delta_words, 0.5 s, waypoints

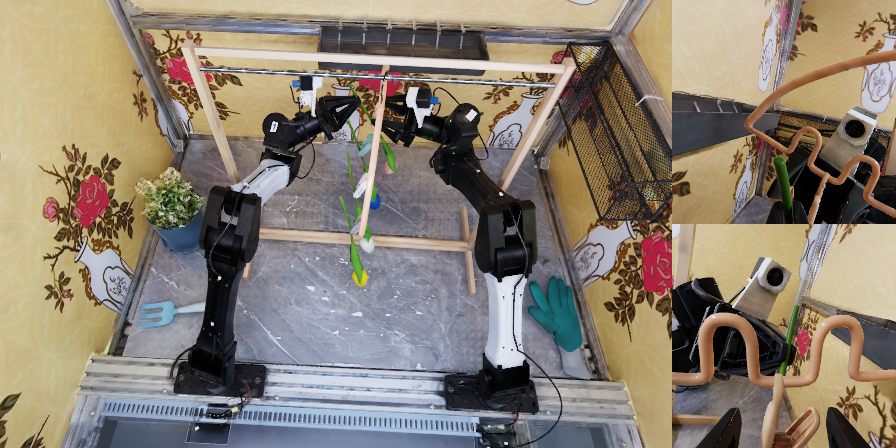R 104 640 704, -96 -17 25, 28 -29 91, 53. L 45 618 710, 90 -36 26, 19 -22 -96, 4. Camera 981, 1 85 53, 100 -1 0

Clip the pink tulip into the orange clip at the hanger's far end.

R right 14 down 6 near 2 tipnear 2 cw 7 tipright 3 open 1 L down 1 tipaway 0 open 15
